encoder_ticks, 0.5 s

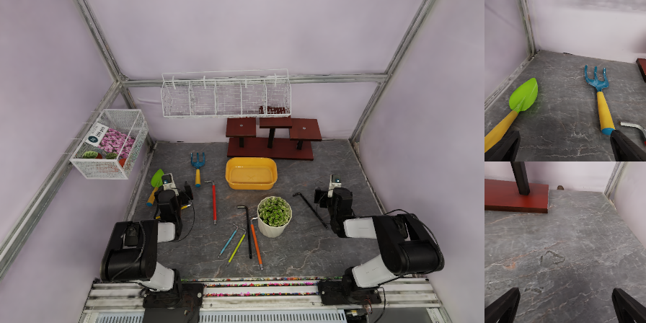R joints 3 89 21 41 15 -1, 375 -323 77, 87 -20 -44, -17 -98 12, 92. L joints 3 88 20 50 -10 -4, 386 349 114, 93 20 -31, 22 -97 2, 92. Camera -109 59 884, 63 0 -78, -1 -100 -1
2082,3062,2290,2513,2216,2038,92,2083,3046,2281,2616,1938,2001,92

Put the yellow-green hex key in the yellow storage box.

2091,2941,2350,2289,2207,2028,46,1995,2889,2260,2381,1886,2003,43
